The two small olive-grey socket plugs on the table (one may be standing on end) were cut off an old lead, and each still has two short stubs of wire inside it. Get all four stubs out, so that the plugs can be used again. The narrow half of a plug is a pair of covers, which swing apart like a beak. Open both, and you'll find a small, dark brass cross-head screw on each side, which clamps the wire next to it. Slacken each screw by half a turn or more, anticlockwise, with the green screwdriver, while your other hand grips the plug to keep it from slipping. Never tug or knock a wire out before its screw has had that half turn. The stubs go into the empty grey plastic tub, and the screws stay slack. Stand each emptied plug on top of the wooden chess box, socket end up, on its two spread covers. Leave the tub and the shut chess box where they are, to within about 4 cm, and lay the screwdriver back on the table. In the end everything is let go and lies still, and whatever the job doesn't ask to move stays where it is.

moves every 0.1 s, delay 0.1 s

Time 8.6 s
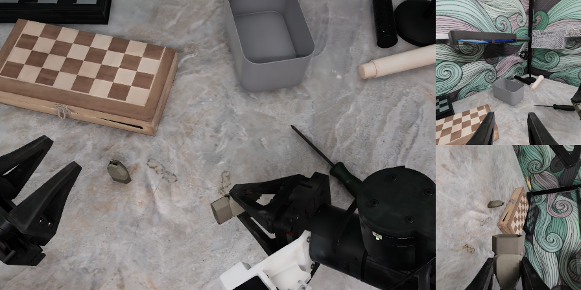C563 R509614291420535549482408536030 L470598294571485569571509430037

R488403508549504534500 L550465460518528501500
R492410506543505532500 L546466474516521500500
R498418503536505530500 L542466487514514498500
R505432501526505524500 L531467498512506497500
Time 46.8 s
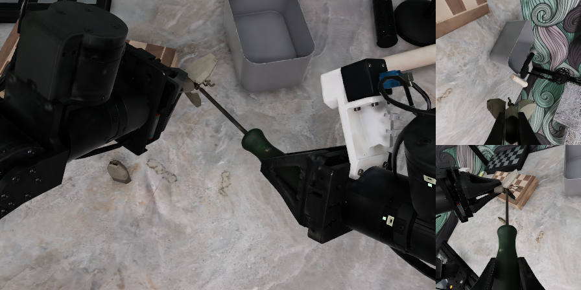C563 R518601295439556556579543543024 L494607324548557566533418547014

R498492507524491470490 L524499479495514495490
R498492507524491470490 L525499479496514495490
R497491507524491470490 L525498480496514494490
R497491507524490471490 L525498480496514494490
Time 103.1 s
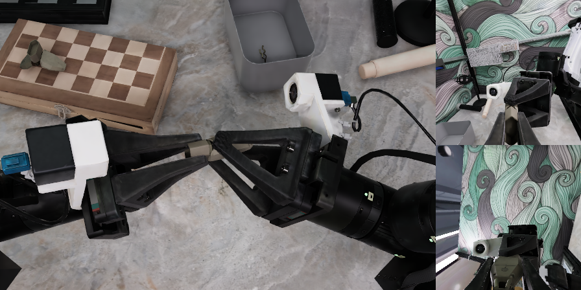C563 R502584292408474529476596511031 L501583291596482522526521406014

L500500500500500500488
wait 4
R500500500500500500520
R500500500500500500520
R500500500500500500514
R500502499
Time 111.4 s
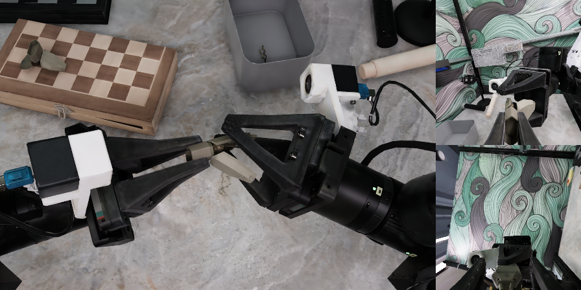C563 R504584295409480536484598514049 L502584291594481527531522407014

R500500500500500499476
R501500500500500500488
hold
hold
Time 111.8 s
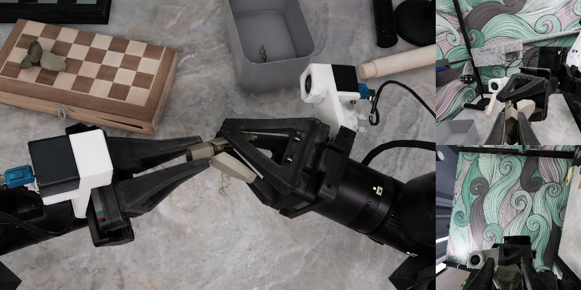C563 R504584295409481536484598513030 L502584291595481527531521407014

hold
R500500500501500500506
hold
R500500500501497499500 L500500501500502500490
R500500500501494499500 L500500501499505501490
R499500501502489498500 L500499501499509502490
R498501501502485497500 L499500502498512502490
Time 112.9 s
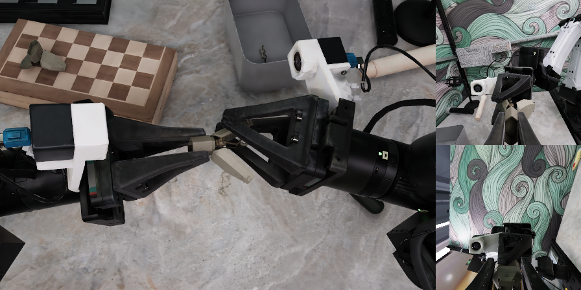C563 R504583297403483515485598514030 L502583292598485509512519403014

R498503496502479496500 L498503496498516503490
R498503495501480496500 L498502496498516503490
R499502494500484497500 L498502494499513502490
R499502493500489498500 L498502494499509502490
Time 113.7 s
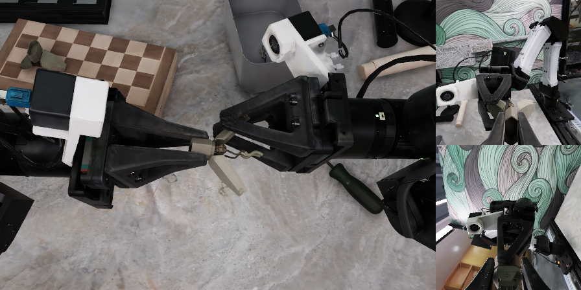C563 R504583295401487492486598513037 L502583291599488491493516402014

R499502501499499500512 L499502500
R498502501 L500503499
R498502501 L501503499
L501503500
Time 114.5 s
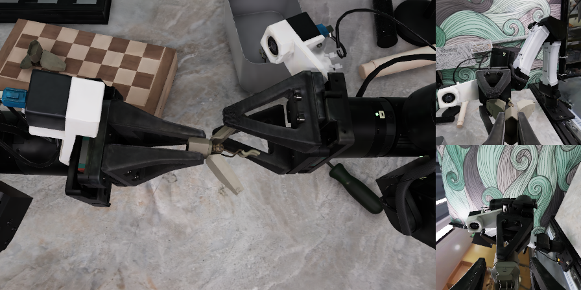C563 R504584296401487491486598512049 L501583291599488491493518402014

R521505499501502500500 L489500500
R530510499502503500500 L485499500
R538524499510511498500 L484501502492499501490
R541532500519519497500 L485502503486497500490
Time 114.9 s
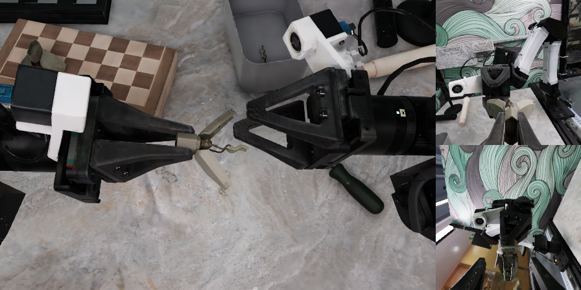C563 R512586299401487497487598515049 L498583293599488493495516401014

R542539502529526492500 L490507509472493500490
R542541507537531488500 L493509515462490500490
R543546513539533481500 L496510522454485500490
R544553516538535475500 L496513529449482500490
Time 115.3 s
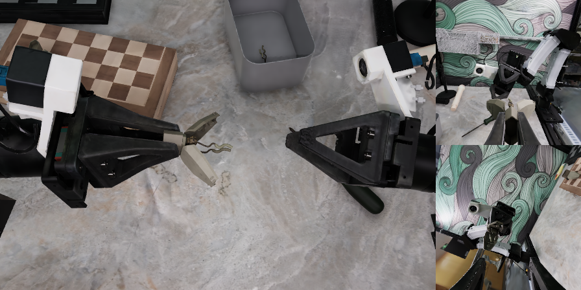C563 R526598300403492522503589545049 L496586296599488502500486401014

R545557517535533468500 L496517531446479500490
R545561516533530462500 L496520533445478500490
R546564516529526456500 L496523532445476501490
R546569514524523452500 L497524531447476501490
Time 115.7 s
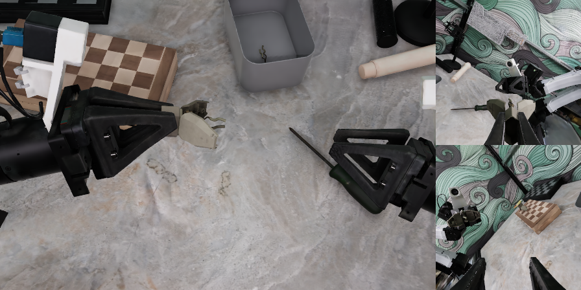C563 R540611307415505553545560566049 L494591304596496526518440422014

R545571510519517449500 L497522531449474501490
R545572507515513447500 L496518532452473501490
R535575502509507456500 L494517531455471501490
R525576499504503466500 L493517530457469501490
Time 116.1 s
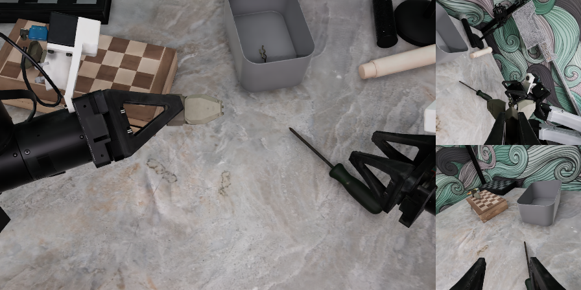C563 R554627313435528571575517563049 L494598312588515546533412466014

R513567494501500479500 L492519529459468502490
R507549494503500487500 L492522529461467503490
R504516499509499492500 L490526529462466504490
R503498503511499495500 L489529527464465505490
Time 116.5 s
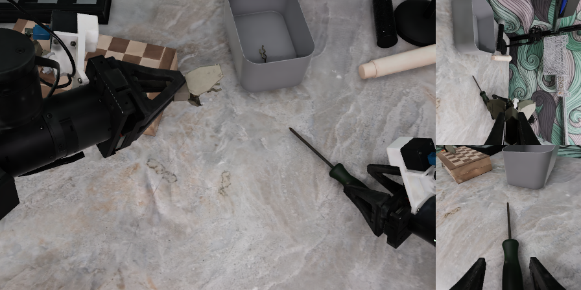C563 R557650310440543568577510563049 L494602321572536559537408511014

R501492501509499497500 L489524521471469505490
R500497497505500498500 L489520516477473504490
R500502494 L489513508486481503490
R499505492 L491507503492488503490
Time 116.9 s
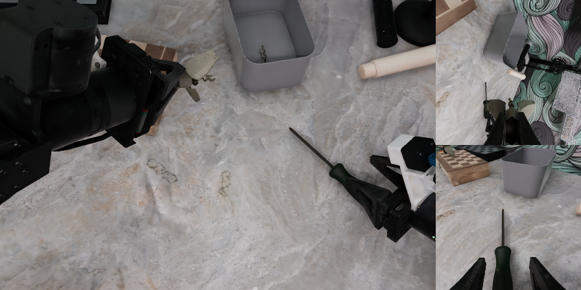C563 R557646313441538571578501563049 L493608326554554564533416543014

R499505493 L494502500497493502490
R499503496 L498498501499496501490
R500502498 L500495501
L500495501
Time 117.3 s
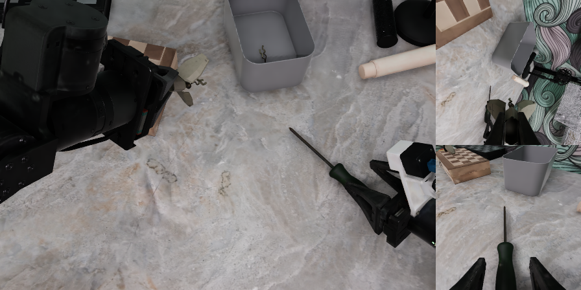C563 R557647311441539571577502563049 L491609326550557565532418548014

L500495501
L500497501
hold
hold
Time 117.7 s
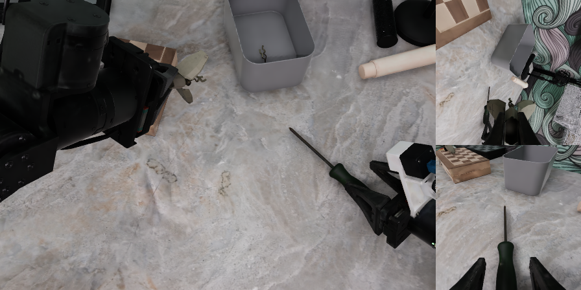C563 R557647311441539571577502563049 L491608326549557566532418548014

hold
hold
R500504499499499500500
R500508499499498500500
R500513499
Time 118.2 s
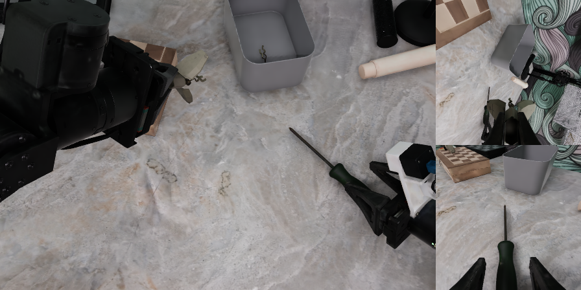C563 R558649311441540570577503563049 L491608326549557566532418548014

R499512500502497501500
R499507501504496501500
R499501503506497500500
R498496504507497500500
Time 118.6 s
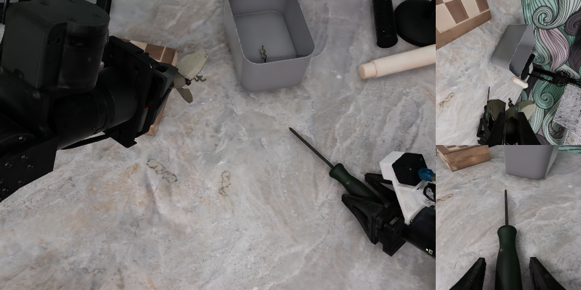C563 R558656310441543568577505564049 L491608326549557566532418548014

R497498504506497500500
R497499502505498500500
R498500502504498501500
R498500502504498501500
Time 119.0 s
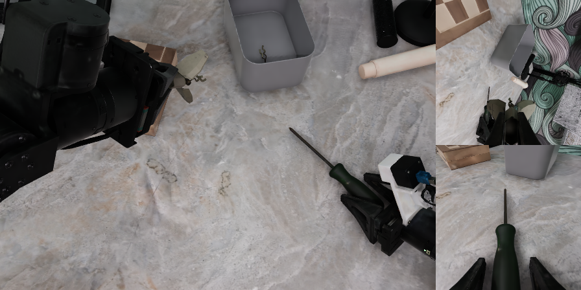C563 R558657310440541569577504564049 L491608326549557566532418548014

R498498502503498501500
R498498502
R498498501
R498498501
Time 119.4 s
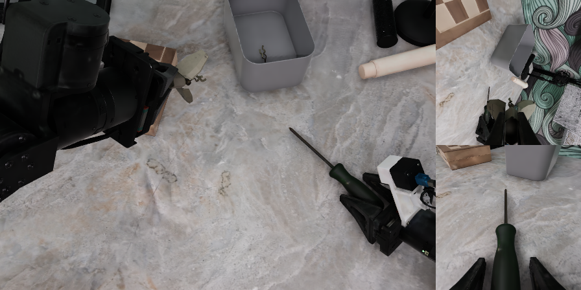C563 R558657310440540569576503565049 L491608326549557566532418548014

R498498501
R498498501
R498498501
R499499501
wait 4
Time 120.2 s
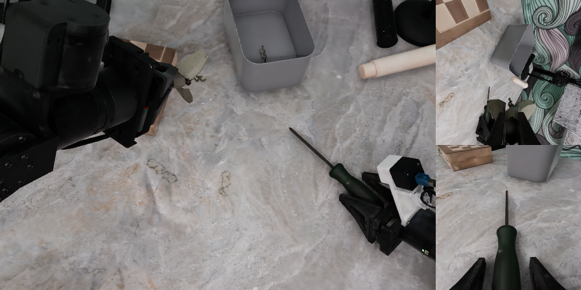C563 R557657310439539569575503566049 L491608326549557566532418548014

hold
hold
R500500500500500500460
R500500500500500500460
R500500500500500500471
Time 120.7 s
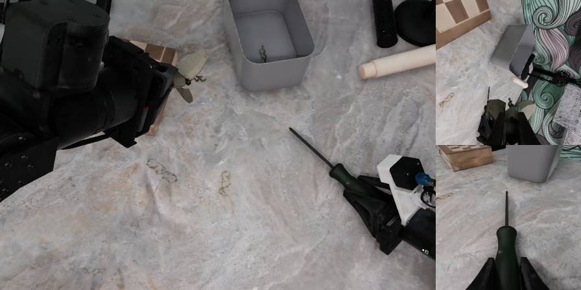C563 R557657310438539569575503566023 L491608326549557566532418548014

R500500500500500499478
R500500500500500499478
R500500500500500500478
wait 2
R500492500
R500485500
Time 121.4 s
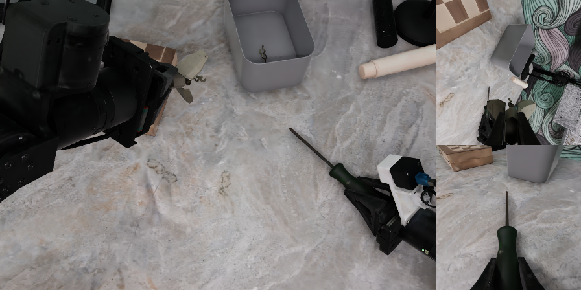C563 R557657310438539568575503566023 L491608326549557566532418548014

R499471499500501501490
R498463497498501502490
R490463490488504512490
R482468483477506521490
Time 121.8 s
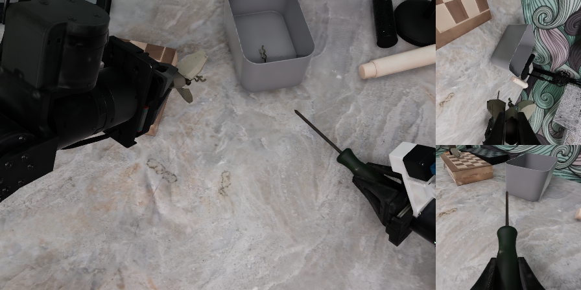C563 R557641312439532572576498565023 L491608326549557566532418548014

R473475476466508532490
R470476474460511539490
R470474475456513543490
R471470478455513545490
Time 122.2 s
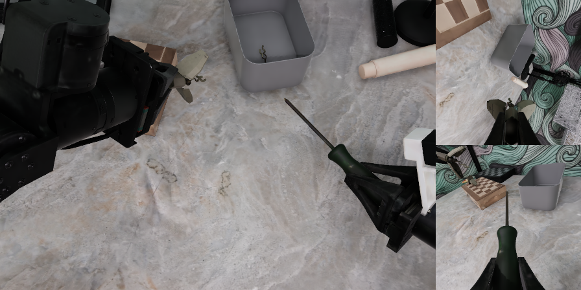C563 R546629303431530566572538558023 L491608326549557566532418548014

R473466482454513546490
R473462483454513546490
R472459484453512546490
R472455484454511547490
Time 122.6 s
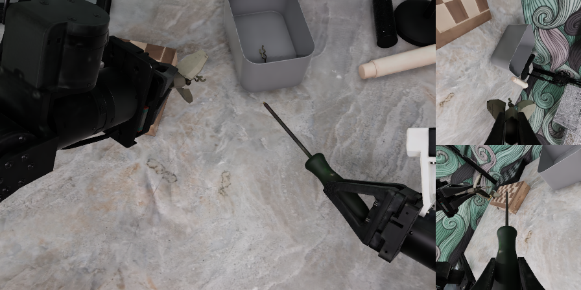C563 R535617295423525558548583528023 L491608326549557566532418548014

R473452486453510547490
R474450487452508548490
R476454494458507542490
R478457501464507537490
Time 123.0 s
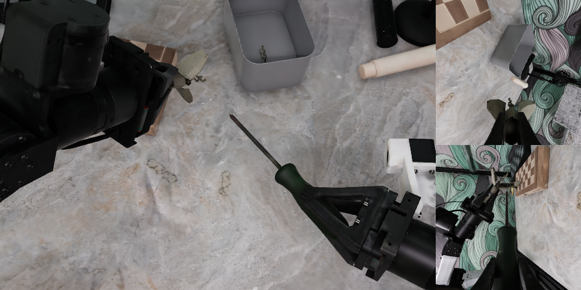C563 R525606287415518549510598482023 L491608326549557566532418548014

R481468515478507526490
R483475525489507518490
R487477527498506512490
R489473523504505510490
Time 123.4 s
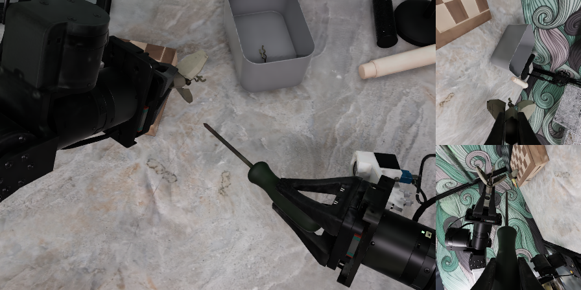C563 R518607291415521548496589455023 L491608326549557566532418548014

R493467515508503510490
R496464509510503509490
R498467506510502508490
R499471505509502507490
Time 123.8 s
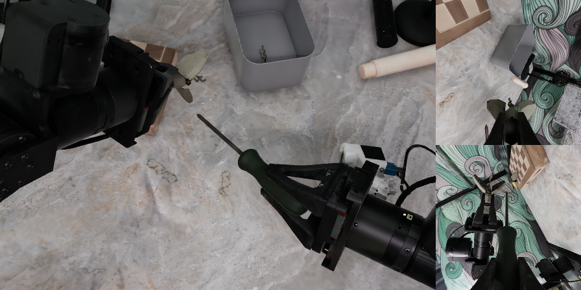C563 R517606294415518549493589455023 L491608326549557566532418548014

R499473505508502506490
R499475505507502505490
R499478504506502504490
R500485502505501503490
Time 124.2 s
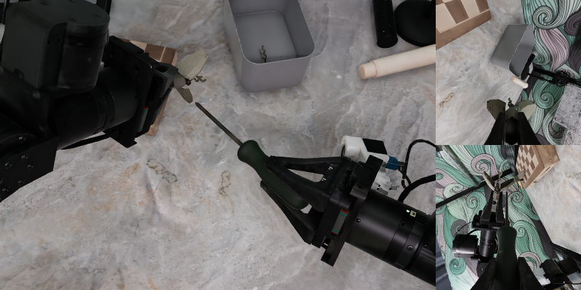C563 R517601295415513551489591459023 L491608326549557566532418547014

R500493501503501502490
hold
hold
R501503499
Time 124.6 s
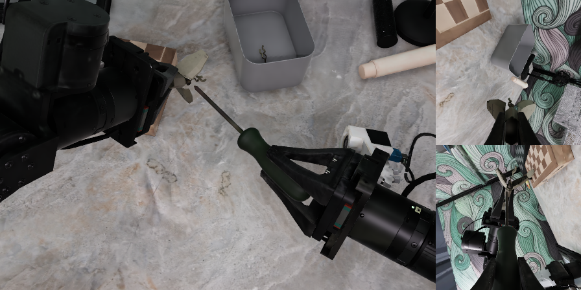C563 R516598295415509552487592462023 L491608326549557566532418547014

R501504499
R500504499
R500505499
R500505499
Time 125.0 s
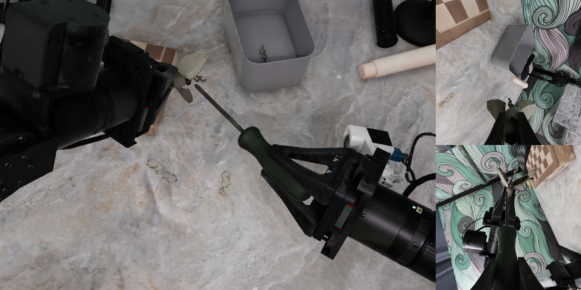C563 R516598295415509552487592463023 L491608326549557566532418547014

R500505499
R500505499
R500505499
R500505500
R501505500
R501503500
R500502500
hold
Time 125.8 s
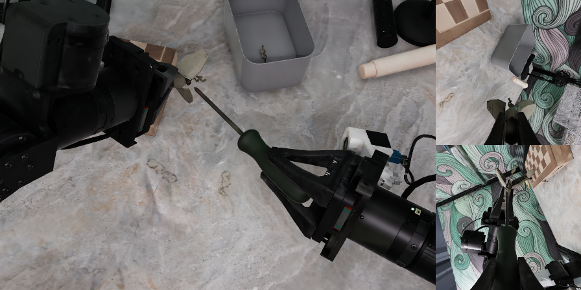C563 R516599295415510552487592462023 L491608326549557566532418547014

hold
L500499498
L501497497
L501495495
L502492493
L500491493
L499491493
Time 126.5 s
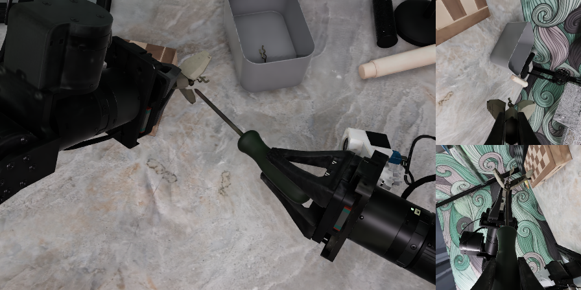C563 R516599295415510552487592462023 L493607326550557565533418547014

L497493494
L496494495
L495496496
L495496496
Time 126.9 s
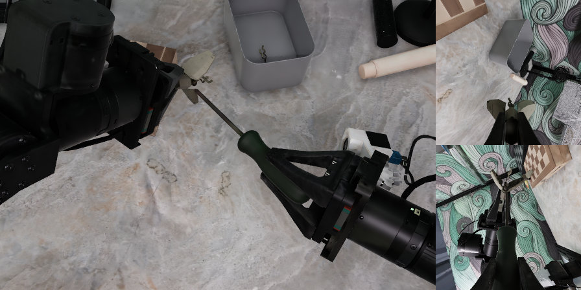C563 R517599295415510552487591462023 L493607325551557565533418547014

L495496496
L495496497
L496496498
L497499499
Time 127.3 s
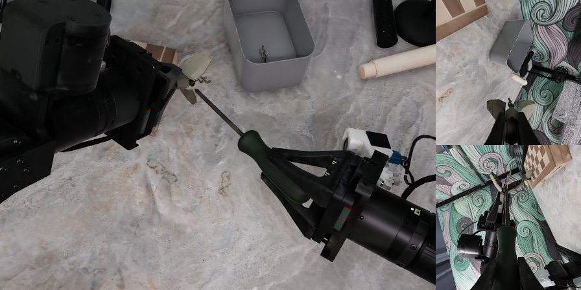C563 R517599295415510552487591462023 L492605324550557565532418547014

hold
hold
hold
hold
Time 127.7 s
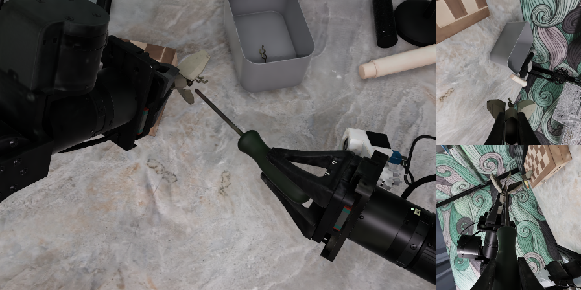C563 R517599295415510552487591462023 L492606324549557565532418548014

hold
L501501500
L501501499
L501502499
L501503499
L501503500
L500503500
L500503500
L500503500
L500503500
L500503500
L500503500
L500504500
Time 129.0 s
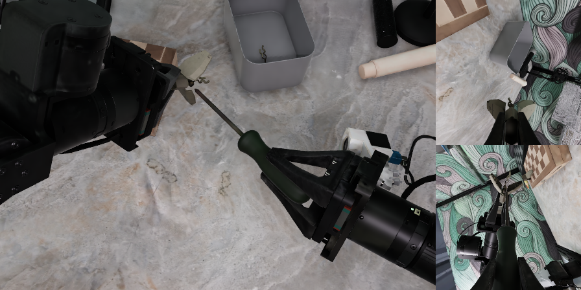C563 R517599295415510552487591462023 L492606324549557566532418547014

L500503500
L500502500
hold
hold
hold
L500502500
L500502500
L500502500
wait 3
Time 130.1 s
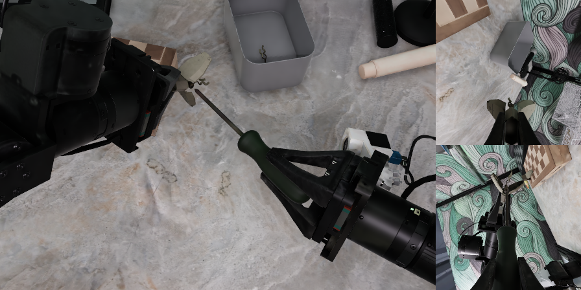C563 R517599295415510552487591462023 L492606324550557566532418547014

hold
L504501497499503499490
L509501493497506497490
R501500500 L512501490497508497490
L514501488497508497490
L515501488497508497490
L515501487497508497490
R501500501 L517500485497509497490
R501501501500501500490 L520501483497510497490
R501501501 L522500482497511497490
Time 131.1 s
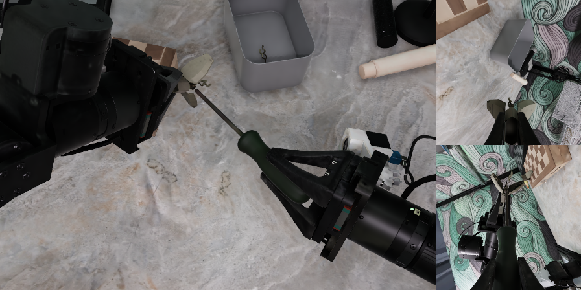C563 R517599295415510552487591462023 L493606324550557565532418547014

R501501501 L523500481497511496490
R502501502 L523500481497512496490
R501501502 L523500481496512496490
L522500481496512496490
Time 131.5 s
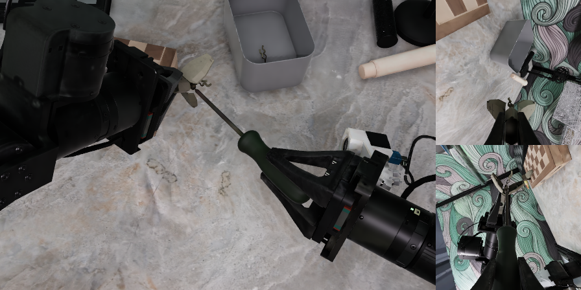C563 R517599295415510552487591462023 L493606324550557566532418547014

L522500481496512496490
L523500481496512496490
L522500481496512496490
L522500481496512496490
L522500481496512496490
R500501502500501499490 L522500481496512496490
R499502503 L522500481496512496490
R499502504 L522500481496512496490
R499502506500502499490 L522500481496512496490
R500499505502501497490 L522500481496512495490
R500499505504501494490 L522500481496512495490
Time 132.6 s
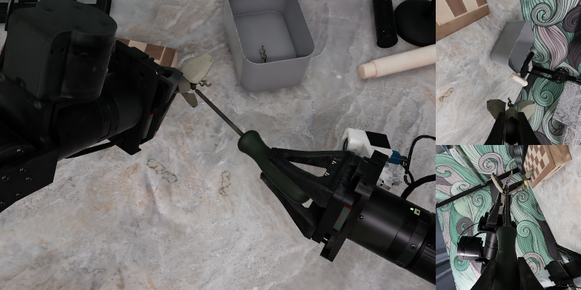C563 R516600295415510552487591462023 L493606324549557566533418547014

R500498505508499489490 L522500481496512495490
R500499505511498485490 L522500481496513495490
R500499505515496480490 L522500480496513495490
R500499505518495476490 L523501480495513495490
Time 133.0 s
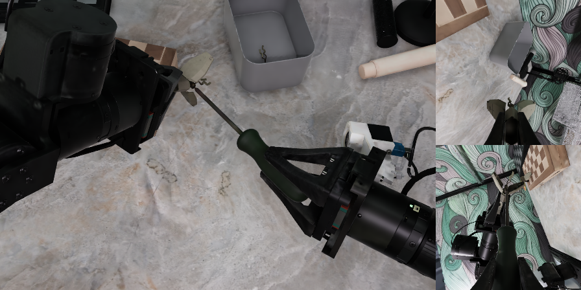C563 R516599295415515551498595469023 L493606324549556567532417546014

R500499504521493472490 L523501479495513496490
R501499504523493470490 L523501479495513495490
R501499504524492469490 L523501479495514495490
R501500504525492468490 L523501478495514495490
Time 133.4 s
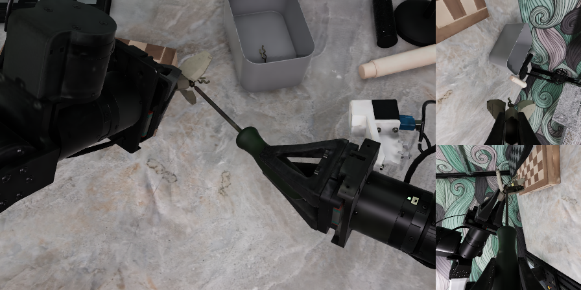C563 R516599296417528549525596487023 L493606324548556567532417546014

R501499504526491468490 L524501478495514495490
R502499505527492468490 L524501478495514495490
R501499505527492468490 L524501478495514495490
R501499505527492468490 L524501478495514495490
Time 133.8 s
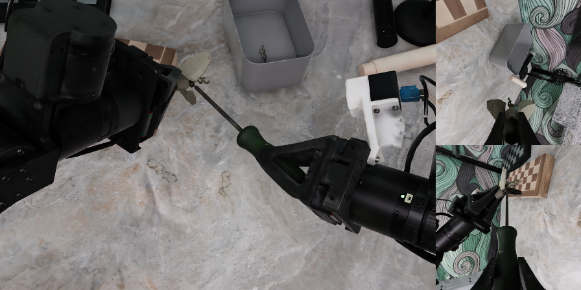C563 R516600296423541549552585510023 L493606324548556567532417546014

R501498506527492468490 L524501479495514495490
R501497506526491468490 L524500479495514495490
R500497506526491468490 L524500479495514495490
R500497506526491468490 L524500479495514495490
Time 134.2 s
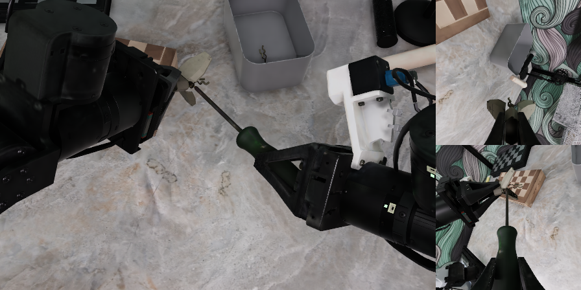C563 R516601296433552552573560533023 L492607324548557567532418547014

R499497506526491469490 L524500479495514495490
R499497507526491469490 L525499479495514495490
R499497507526491469490 L525499479495514495490
R498496507526491469490 L525498479495514494490
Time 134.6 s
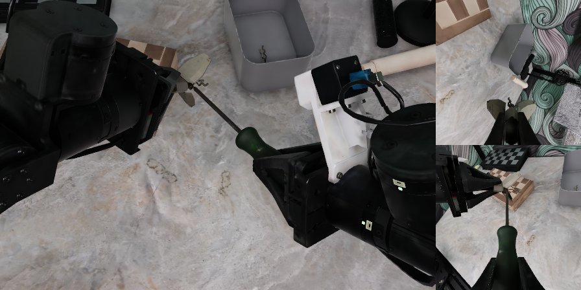C563 R516602296445558559582526551023 L492607324547557567533418547014

R498495507525491470490 L525497480496514494490
R498494507525491470490 L526497480496514494490
R497494507525491470490 L526497480496514494490
R496494507525491470490 L526496480496514494490
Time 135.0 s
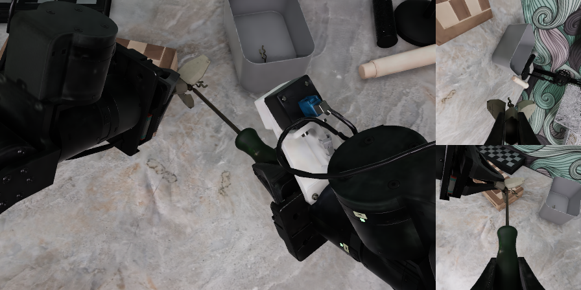C563 R517602296457559568579488561023 L492607324547558567533418548014

R496494507524491471490 L526497480496514494490
R495494506524490471490 L526496480496514494490
R495494506524490471490 L526496481496514493490
R494495505524490471490 L526495481496515493490
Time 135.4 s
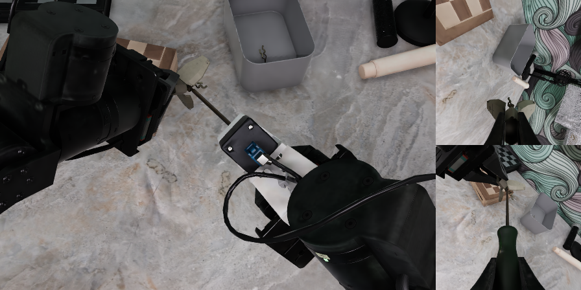C563 R517602296467554577563452561023 L492608324547558567533419548014

R493496505524491472490 L526496481496514493490
R492497505523491473490 L526496481496514493490
R492497505523491473490 L526496481496514493490
R492498505523490473490 L526495481496514493490
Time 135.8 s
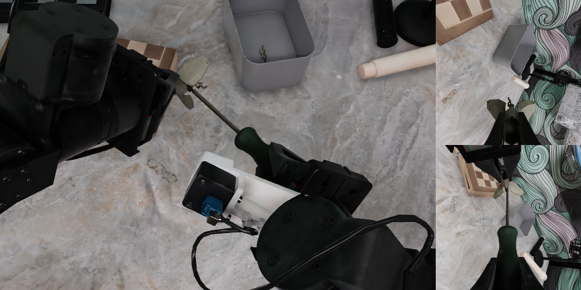C563 R518601297474545585537423552023 L492608324547558567533419548014

R492499504523490473490 L526496481496515494490
R492499504523490472490 L527495480496515493490
R492499504522490472490 L527495480496515493490
R492499503522490472490 L527495480496515493490
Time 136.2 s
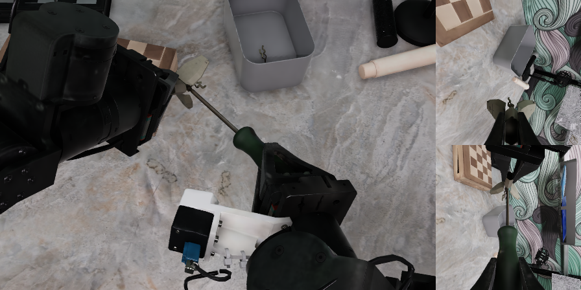C563 R517601297477532592508406535023 L492608324546558567533419548014

R491500502522490472490 L527495479496515493490
R491500502522490471490 L528495479496516493490
R491500502520490472490 L528495479496516493490
R492500502519490473490 L529495479496516493490
